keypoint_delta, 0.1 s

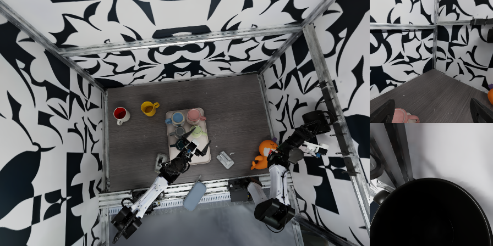R 606 720 134, 70 -30 65, 46 89 -8, 81. L 87 774 88, 65 -4 76, 76 -3 -65, 94. Camera 1088, 1 98 19, 100 -1 0

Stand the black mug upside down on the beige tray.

R500500500509517499491483501 L508489507500491499500489499
